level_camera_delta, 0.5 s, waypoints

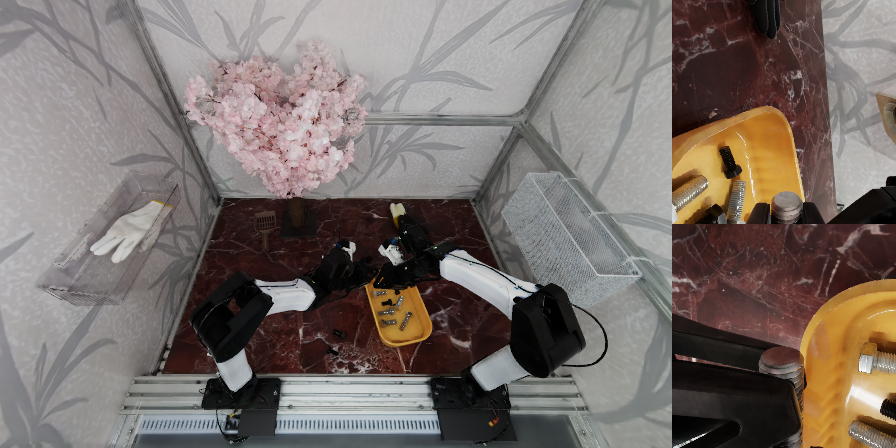R 138 754 383, -58 81 5, 80 56 22, 22. L 120 746 422, 80 42 43, 50 -86 -8, 13. Camera 880, 1 77 63, 100 -1 0

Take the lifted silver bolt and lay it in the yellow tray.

R500499500500500500478 L463487482500499503521
